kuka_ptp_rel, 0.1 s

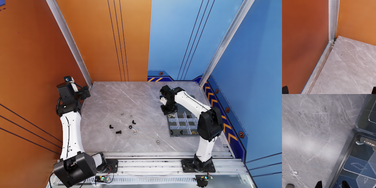R joints 27 109 92 -70 -1 7, 326 -135 116, 4 4 -100, 34 -94 -2, 26. L joints 23 70 72 -27 1 1, 359 455 336, 84 35 -43, 38 -93 -1, 95. Camera -123 56 875, 65 0 -76, 0 -100 0

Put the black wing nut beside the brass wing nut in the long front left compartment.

R: PTP_REL {A1 1.85, A2 1.11, A3 1.53, A4 -0.27, A5 -0.01, A6 0.74}
L: PTP_REL {A1 -0.03, A2 -0.05, A3 -0.05, A4 0.04, A5 -0.03, A6 -0.02}
